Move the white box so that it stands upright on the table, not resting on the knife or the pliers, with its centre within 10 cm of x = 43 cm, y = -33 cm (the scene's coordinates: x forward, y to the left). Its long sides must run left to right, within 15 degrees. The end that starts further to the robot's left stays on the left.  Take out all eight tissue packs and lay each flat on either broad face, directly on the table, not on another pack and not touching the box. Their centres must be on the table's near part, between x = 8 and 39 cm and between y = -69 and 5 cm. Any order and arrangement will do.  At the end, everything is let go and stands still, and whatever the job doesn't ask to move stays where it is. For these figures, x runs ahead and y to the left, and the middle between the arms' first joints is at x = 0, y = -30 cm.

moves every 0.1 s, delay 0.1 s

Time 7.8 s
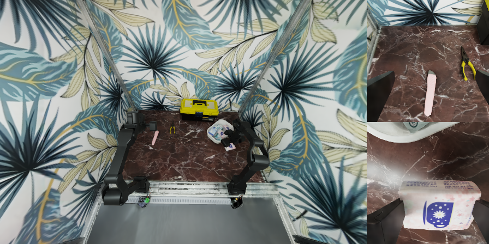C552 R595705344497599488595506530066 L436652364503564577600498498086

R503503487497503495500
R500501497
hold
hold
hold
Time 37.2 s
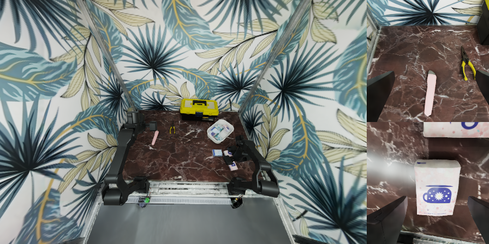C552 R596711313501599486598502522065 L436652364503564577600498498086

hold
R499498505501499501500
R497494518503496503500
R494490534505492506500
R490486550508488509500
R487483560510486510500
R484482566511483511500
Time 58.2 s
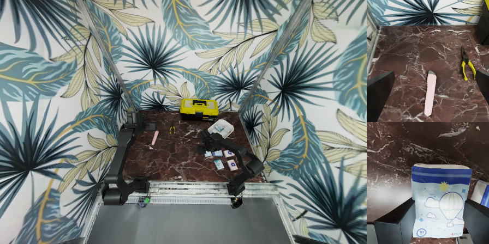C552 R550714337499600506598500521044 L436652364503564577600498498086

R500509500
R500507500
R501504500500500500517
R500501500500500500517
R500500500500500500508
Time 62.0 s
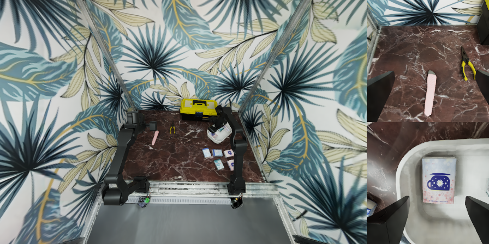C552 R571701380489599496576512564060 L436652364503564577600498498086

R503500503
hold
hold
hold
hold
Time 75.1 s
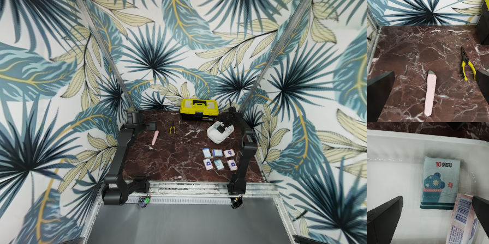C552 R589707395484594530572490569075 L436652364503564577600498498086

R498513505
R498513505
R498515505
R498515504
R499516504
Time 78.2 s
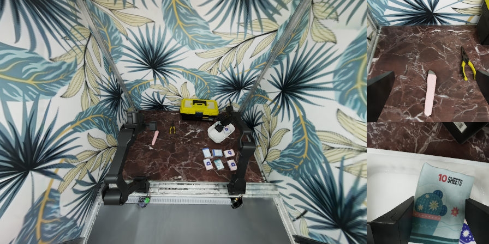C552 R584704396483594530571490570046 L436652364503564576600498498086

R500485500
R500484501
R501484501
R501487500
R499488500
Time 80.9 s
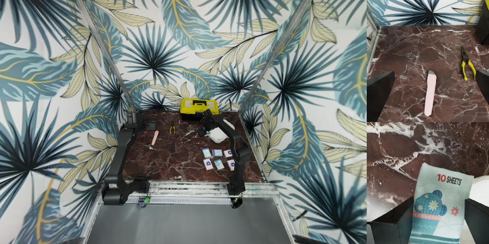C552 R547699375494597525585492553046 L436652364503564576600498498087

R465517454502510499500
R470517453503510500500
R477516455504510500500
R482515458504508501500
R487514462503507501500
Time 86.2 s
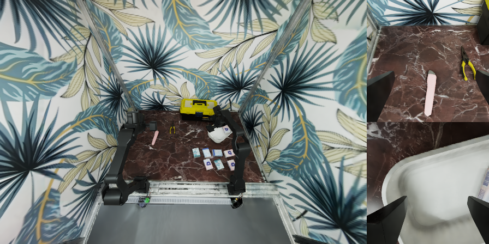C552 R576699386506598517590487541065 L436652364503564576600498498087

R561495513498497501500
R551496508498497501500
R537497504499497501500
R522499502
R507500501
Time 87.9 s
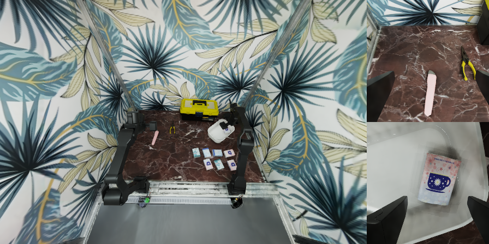C552 R603703392506599512593490535065 L436652364503564576600498498087

R500511502499506498500
R500511502499506499500
R500512502499507499500
R501515502499509499500
R501511502499506499500
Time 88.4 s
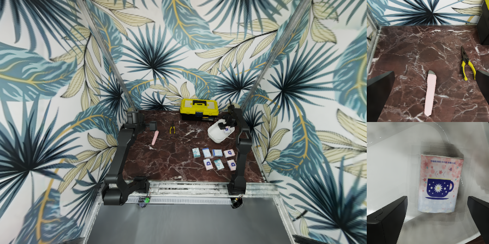C552 R603709392510599508597488522065 L436652364503564576600498498087

R501512501
R502513501
R501514501
R502514502
R502510501
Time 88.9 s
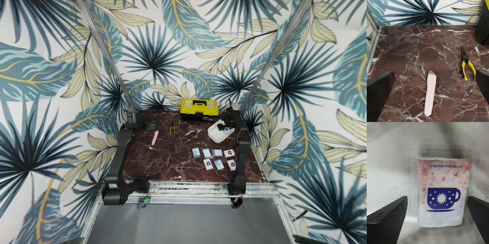C552 R603716393511599507598488518065 L436652364503564576600498498087

R501508501
R501504500500500500477
R500501500500500500477
R500500500500500500490
hold
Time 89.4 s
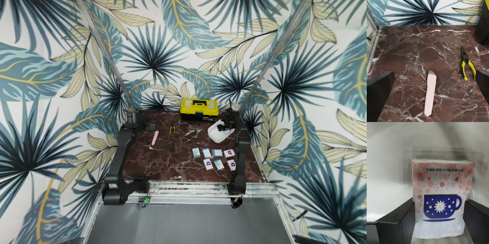C552 R604719393511599507598488518043 L436652364503564576600498498087

hold
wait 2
R500494500
R500488500
R500484501
R500484500
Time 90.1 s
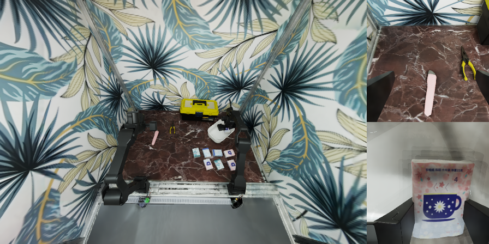C552 R604716393511599507598488518044 L436652364503564576600498498087

R500490500
R500490499501500499500
R499488500502500500500
R500485500503500500500
R501484500
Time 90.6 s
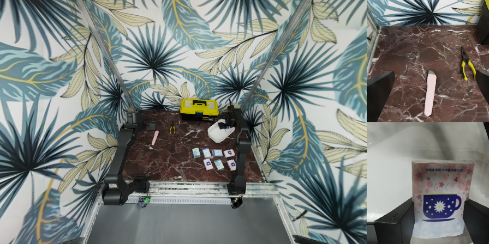C552 R604710394512599509597487518044 L436652364503564576600498498087

R499484500502500499500
R500485501503500499500
R500486501503500500500
R500486500503500500500
R500484500
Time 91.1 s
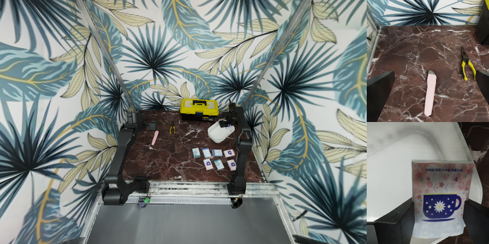C552 R604702394512598513597485518044 L436652364503564576600498498087

R500485500502500500500
R501485500503500500500
R499487500
R500491500
R500496500
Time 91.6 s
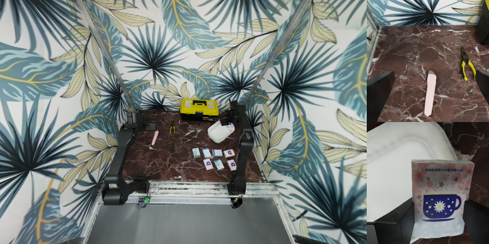C552 R604695394513598517597484517044 L436652364503564576600498498087

hold
hold
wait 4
R495501499
R480502497
R461503492499499501500
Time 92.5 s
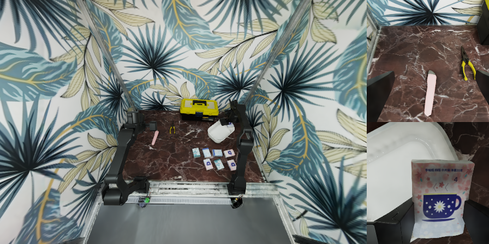C552 R603695394513598517597484517044 L436652364503564576600498498087

R442504486499499502500
R429504478498499503500
R419507468498500503500
R415509456497500502500
R417511444497499502500
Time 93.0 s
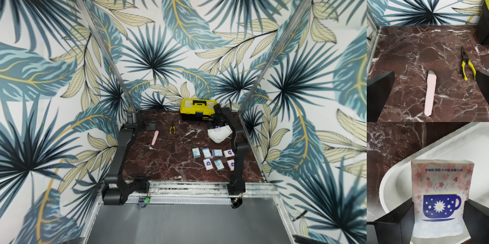C552 R569697383509599514597488519044 L436652364503564576600498498087

R422511433497499501500
R433512425497500500500
R445514421
R457515420498499499500
R470515423
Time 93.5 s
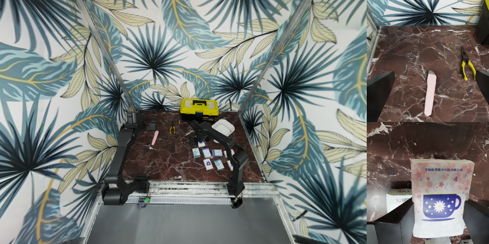C552 R535702347509599510597489521044 L436652364503564576600498498087

R481513430499500498500
R490512440
R497511451500500499500
R501508464501499499500
R502505480
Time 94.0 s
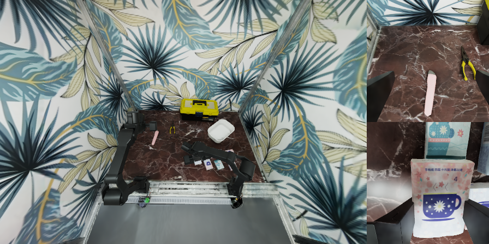C552 R527708316512599509597486522044 L436652364503564576600498498087

R501502493
hold
hold
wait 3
R500506500
R501512500
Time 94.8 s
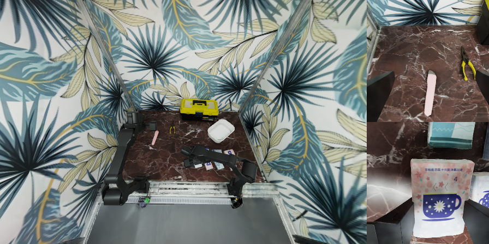C552 R527709313512599510596486523044 L436652364503564576600498498087

R501515499
R500514499
R500513500
R500511500
R500507500
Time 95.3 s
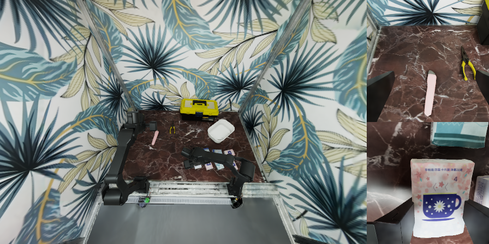C552 R528715313512599510596486522044 L436652364503564576600498498087

R501506499
R501505500
R501504500500500499520
R501502500500500500520
R500500500500500500510
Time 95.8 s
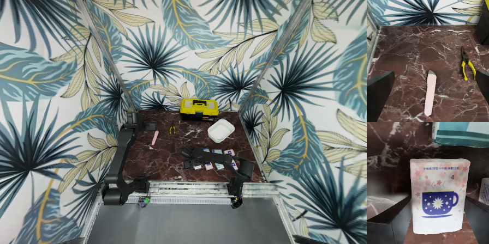C552 R528718313513599510596485522060 L436652364503564576600498498087

hold
hold
hold
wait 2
R500494500
R500488500
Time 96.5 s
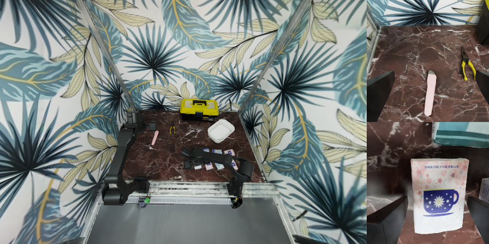C552 R528718313512599510596486522064 L436652364503564576600498498087

R499484501
R500486500
R500488500500500500474
R500490500500500500474
R500495500500500500488
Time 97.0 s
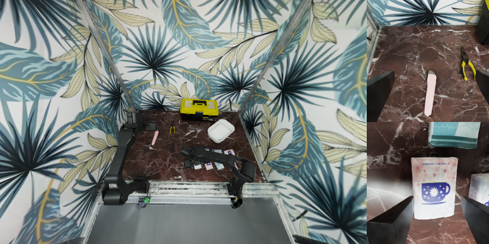C552 R528711313513599510596485523040 L436652364503564576600498498087

R500498500500500500508
hold
hold
hold
hold
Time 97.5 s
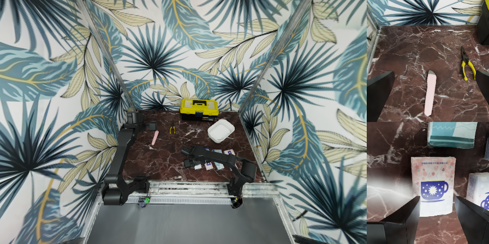C552 R528710313513599510596485523037 L436652364503564576600498498087

R500500503500502501500
R502498510500505502500
R506497520499508503500
R510496530499512504500
R515494538499516505500
R521492544499519506500
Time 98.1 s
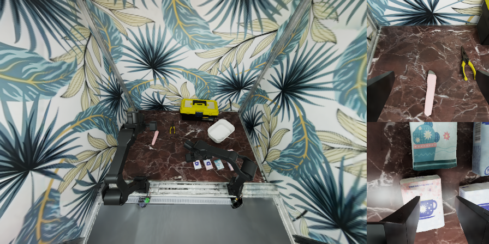C552 R531709322510599508599490509037 L436652364503564576600498498087

R529491550499522507500
R537490553500523508500
R546489553501524508500
R553489551501524507500
R560488549502525507500
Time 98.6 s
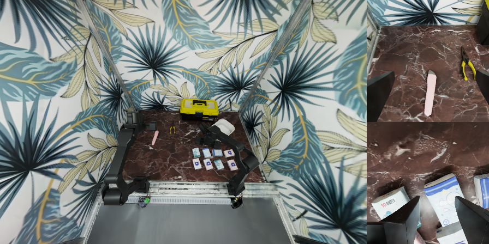C552 R549704348500600507595502470037 L436652364503564576600498498087

R565488543503524507500
R567488535504523507500
R567488528504522506500
R564490521504520505500
R558490515504516504500
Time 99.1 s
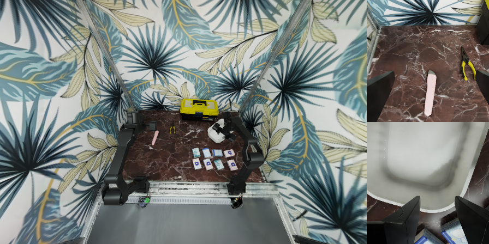C552 R582698366493599514574515435037 L436652364503564576600498498087

R549492509504513503500
R536494506503510502500
R521497503501506501500
R508499501
hold
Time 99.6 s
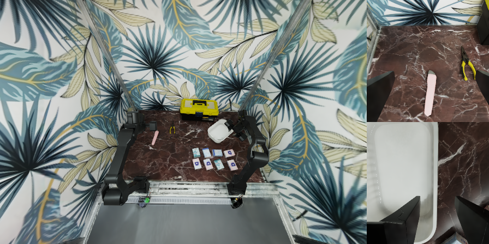C552 R601695370493598521561521423037 L436652364503564576600498498087

hold
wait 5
R501506502
R502511505
R503515506500499500500
R502514506
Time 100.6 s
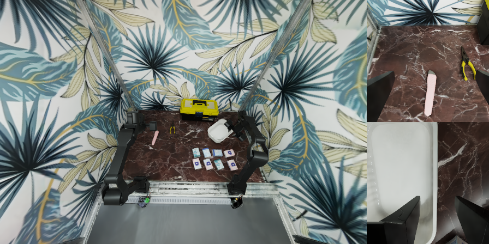C552 R601698371492598520561520423037 L436652364503564576600498498087

R503513506
R502512505
R501512503
R499514503
R499514504
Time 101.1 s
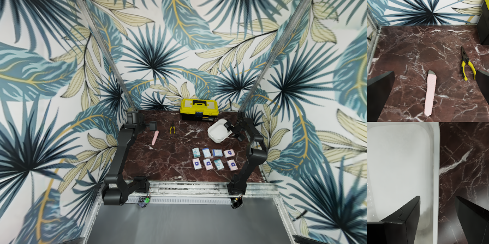C552 R602704373492598520561521424037 L436652364503564576600498498087

R499515503
R499512503
R500509502
R499506502
R499504501500499501468
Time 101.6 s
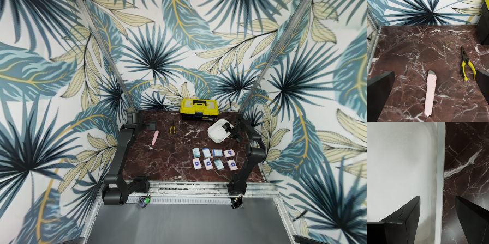C552 R601710375492598520562521424037 L436652364503564576600498498087

R500501500500500501468
R500500500500500500481
hold
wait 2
R500494498500500500507
R500489495
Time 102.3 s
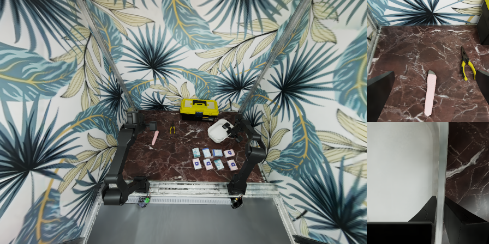C552 R601711375491598520561521424004 L436652364503564576600498498087

R500486493
R500490491
R500493491
R500496491
R500497492
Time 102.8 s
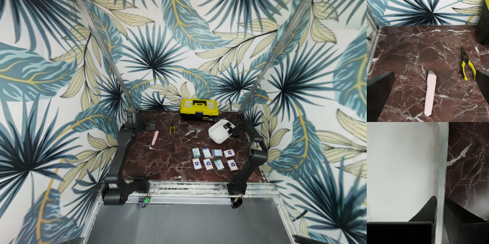C552 R602706371492598520561521424004 L436652364503564576600498498087

R500496492
R500497493
R499497494
R500497494
R499498494
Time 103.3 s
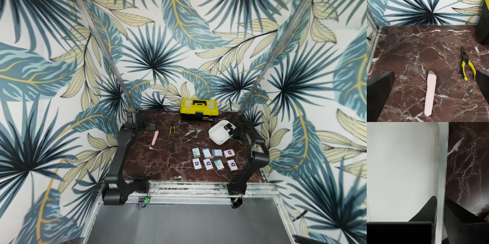C552 R601704367492598520561521424004 L436652364503564576600498498087

R500498495
R500498496
R500498496
R500498496
R500498495
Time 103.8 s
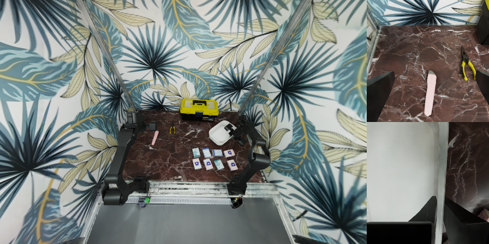C552 R602703365492598520561521424004 L436652364503564576600498498087

R500498495
R499497496
R499498495
R500499495
R500498497
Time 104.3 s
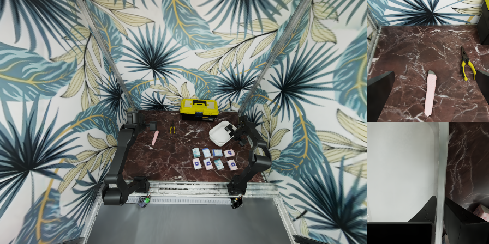C552 R601702363492598520561521424004 L436652364503564576600498498087

hold
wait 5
R499499500
R495500501500501500500
R490500503499503500500
R483501504498505500500
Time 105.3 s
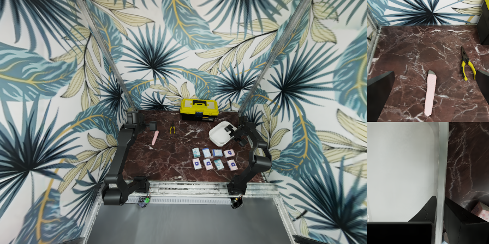C552 R600702363492598520561521424004 L436652364503564576600498498087

R479500506498507500500
R474500506498508500500
R471500506497509500500
R468501505497510499500
R464500505498511499500
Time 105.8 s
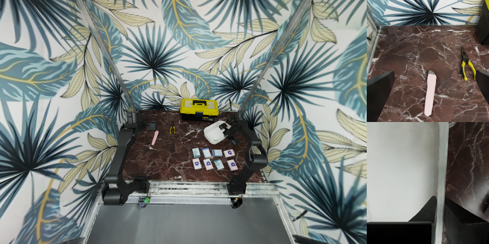C552 R588702365494598517551517415004 L436652364503564576600498498087

R461501502498512499500
R458500502499512499500
R457500499499512499500
R457500498500513499500
R457500496500513498500
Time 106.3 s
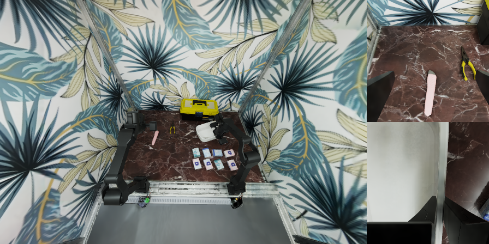C552 R567702366500599515533514407004 L436652364503564576600498498087

R458500494501513498500
R458500492502511499500
R461499491502511499500
R464499490502511500500
R466499490503510500500
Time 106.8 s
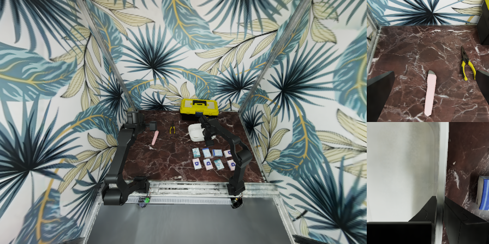C552 R547702362506599516514515402004 L436652364503564576600498498087

R470499490503508500500
R475499491503507500500
R481500492502506500500
R486500494502505500500
R492500496
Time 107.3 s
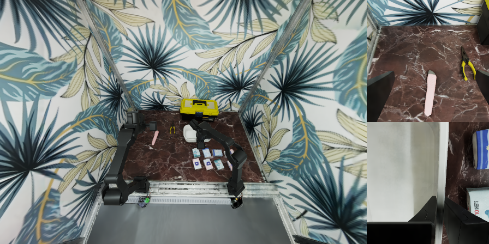C552 R534702358509598519501519402004 L436652364503564576600498498087

R496499499
hold
hold
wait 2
R500506500
R501512500
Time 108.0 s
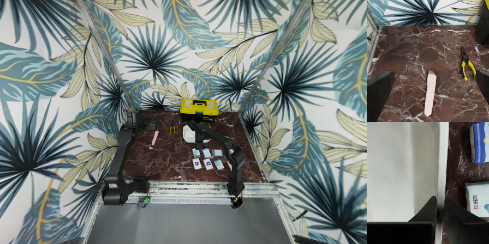C552 R532702357509598520500520402004 L436652364503564576600498498087

R500515500
R500514500
R500512500
R500510500
R500508500
